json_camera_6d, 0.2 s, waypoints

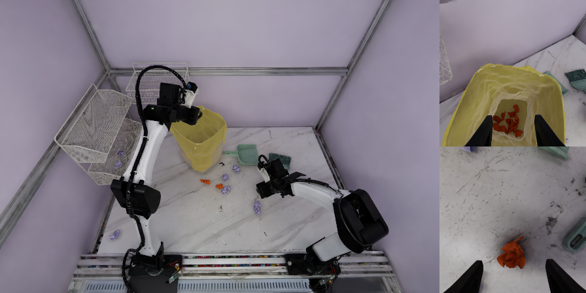R 215 196 942, -18 27 95, 90 -33 26, 68. L -102 -141 824, 41 -16 90, 86 40 -32, 42. Camera 904, 0 -63 -78
{"right": {"position": [0.215, 0.196, 0.942], "rotation": [-0.388, -0.902, 0.190, 0.905, -0.333, 0.265], "gripper": 0.068}, "left": {"position": [-0.102, -0.141, 0.824], "rotation": [0.303, -0.904, -0.301, 0.861, 0.395, -0.320], "gripper": 0.042}}

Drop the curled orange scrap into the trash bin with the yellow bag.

{"right": {"position": [0.216, 0.205, 0.957], "rotation": [-0.385, -0.900, 0.205, 0.908, -0.330, 0.258], "gripper": 0.069}, "left": {"position": [-0.102, -0.140, 0.828], "rotation": [0.304, -0.906, -0.296, 0.861, 0.394, -0.323], "gripper": 0.043}}
